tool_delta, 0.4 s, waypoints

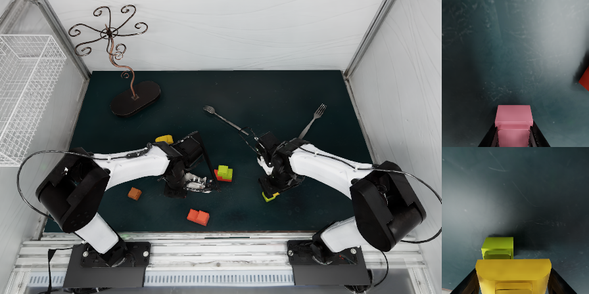R 168 814 306, 1 100 0, 91 -1 42, 63. L -145 838 313, -1 100 0, -9 0 -100, 31. Camera 861, -1 87 50, 100 1 0

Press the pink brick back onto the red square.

R501500500500500500460 L509511452499501479469
